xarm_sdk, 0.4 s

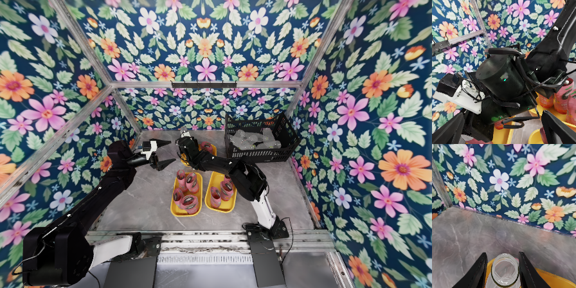R 487 68 211, 94 23 -25, 23 -97 0, 36. L 324 117 311, 27 -96 -6, -93 -24 -28, 84. Camera -56 -50 803, 63 -7 -78, -11 -99 0
right.set_servo_cartesian([486.9, 67.8, 211.1, -179.3, -75.3, 12.9])
right.set_gripper_position(330)
left.set_servo_cartesian([324.0, 117.4, 310.7, -102.3, -73.6, -152.5])
left.set_gripper_position(777)

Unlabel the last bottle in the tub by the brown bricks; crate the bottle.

right.set_servo_cartesian([492.8, 68.8, 195.5, -180.8, -74.6, 14.9])
right.set_gripper_position(0)
left.set_gripper_position(788)
